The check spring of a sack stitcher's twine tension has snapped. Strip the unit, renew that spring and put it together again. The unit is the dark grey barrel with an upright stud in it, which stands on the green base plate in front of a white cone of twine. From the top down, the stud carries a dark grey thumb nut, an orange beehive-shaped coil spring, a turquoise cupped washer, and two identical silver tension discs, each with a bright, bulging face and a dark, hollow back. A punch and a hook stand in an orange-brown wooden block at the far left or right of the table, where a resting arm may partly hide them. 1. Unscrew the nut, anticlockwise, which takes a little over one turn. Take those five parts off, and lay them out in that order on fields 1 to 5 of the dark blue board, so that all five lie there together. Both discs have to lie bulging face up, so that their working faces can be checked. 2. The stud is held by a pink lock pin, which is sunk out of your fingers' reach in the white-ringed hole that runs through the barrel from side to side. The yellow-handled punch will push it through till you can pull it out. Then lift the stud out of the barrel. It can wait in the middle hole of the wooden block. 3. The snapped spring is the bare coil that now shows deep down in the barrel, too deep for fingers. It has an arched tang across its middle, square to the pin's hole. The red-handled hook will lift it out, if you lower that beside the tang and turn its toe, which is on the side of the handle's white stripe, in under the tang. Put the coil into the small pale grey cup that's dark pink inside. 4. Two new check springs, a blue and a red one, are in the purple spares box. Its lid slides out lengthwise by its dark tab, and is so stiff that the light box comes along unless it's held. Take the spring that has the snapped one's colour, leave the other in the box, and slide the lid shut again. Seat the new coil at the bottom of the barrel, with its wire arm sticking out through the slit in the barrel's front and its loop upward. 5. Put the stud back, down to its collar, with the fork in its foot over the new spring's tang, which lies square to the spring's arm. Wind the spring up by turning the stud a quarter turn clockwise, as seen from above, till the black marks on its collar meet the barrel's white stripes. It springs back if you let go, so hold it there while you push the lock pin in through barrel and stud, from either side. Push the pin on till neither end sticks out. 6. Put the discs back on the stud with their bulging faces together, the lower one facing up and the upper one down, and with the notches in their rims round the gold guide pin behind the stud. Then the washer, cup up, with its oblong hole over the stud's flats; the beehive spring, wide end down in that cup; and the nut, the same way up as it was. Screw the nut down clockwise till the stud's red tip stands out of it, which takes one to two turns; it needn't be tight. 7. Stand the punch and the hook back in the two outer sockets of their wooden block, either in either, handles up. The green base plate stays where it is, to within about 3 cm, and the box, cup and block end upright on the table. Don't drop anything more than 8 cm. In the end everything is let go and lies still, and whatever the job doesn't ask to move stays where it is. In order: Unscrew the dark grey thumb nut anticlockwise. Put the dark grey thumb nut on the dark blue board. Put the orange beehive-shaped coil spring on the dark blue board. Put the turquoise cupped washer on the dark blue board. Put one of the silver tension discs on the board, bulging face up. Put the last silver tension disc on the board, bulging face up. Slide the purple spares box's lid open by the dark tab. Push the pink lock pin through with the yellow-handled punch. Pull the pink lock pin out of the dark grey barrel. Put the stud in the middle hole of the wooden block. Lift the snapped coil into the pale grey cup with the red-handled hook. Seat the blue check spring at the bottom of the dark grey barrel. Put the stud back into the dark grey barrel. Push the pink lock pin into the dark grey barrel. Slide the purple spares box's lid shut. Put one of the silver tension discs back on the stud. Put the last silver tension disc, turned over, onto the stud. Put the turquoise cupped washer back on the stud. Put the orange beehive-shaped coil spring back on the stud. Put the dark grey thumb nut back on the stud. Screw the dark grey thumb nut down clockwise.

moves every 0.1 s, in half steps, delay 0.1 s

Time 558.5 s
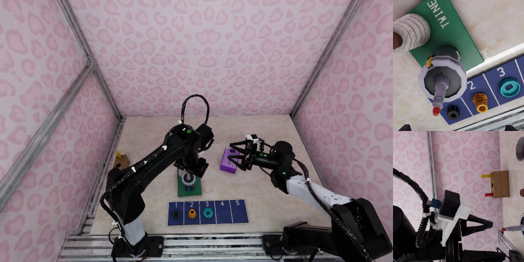C551 R533659351406504534502600494079 L497679334500600500589500454075

L527518437500498500495
L529538436500500498500
L523526454
L530528467505498493495
L532536470507498492495
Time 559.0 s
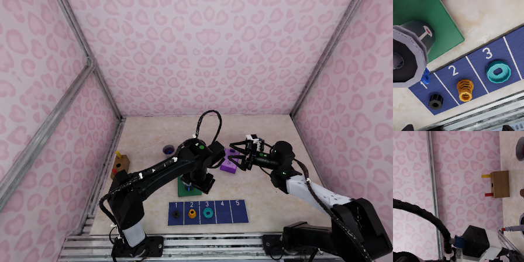C551 R533659351406504534502600494079 L502686323497600497588502452069

L532554460505500493495
L530540467507500492500
L532540470506500490495
L535540474508498488500
L534546470506500490500
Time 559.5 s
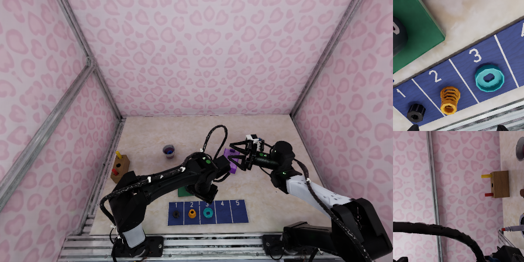C551 R533659351406504534502600494079 L506698316496600498588502452061

L532540470505500493500
L530532479505500493500
L523530483503500495500
L517530484
L513526485
